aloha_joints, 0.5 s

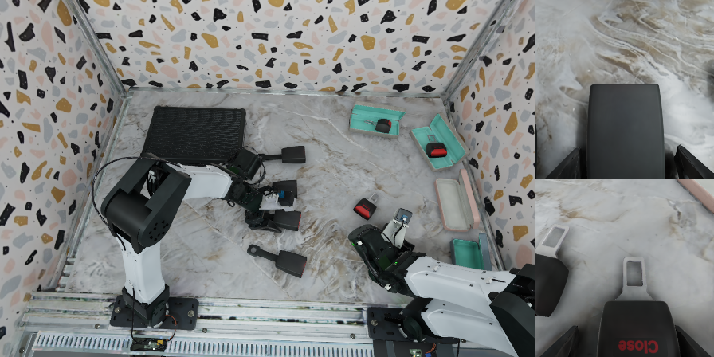R joints 40 70 10 -4 47 55, 220 -280 14, 70 -37 -61, -44 -90 3, 69. L joints -31 111 56 -16 45 62, 254 13 15, -16 -72 -67, -98 19 3, 69. Camera -94 32 823, 51 2 -86, 5 -100 0
[-0.548, 1.942, 0.975, -0.274, 0.788, 1.078, 0.76, 0.705, 1.216, 0.167, -0.066, 0.823, 0.953, 0.75]

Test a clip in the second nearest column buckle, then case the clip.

[-0.552, 1.942, 0.975, -0.260, 0.785, 1.062, 0.06, 0.702, 1.223, 0.162, -0.039, 0.801, 0.953, 0.11]
